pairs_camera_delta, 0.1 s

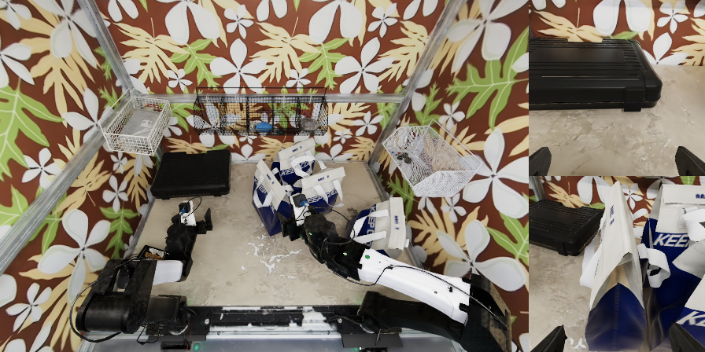R 87 120 705, -40 -42 82, 90 -33 27, 79. L -268 141 830, -1 -60 80, 100 -3 -2, 94. Camera 839, -1 -66 -75

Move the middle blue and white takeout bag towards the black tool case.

R: position x=-2 y=-4 z=+4 rotation rx=-0.3 ry=-0.1 rz=+0.0 grip=+1 | L: position x=+0 y=+0 z=+0
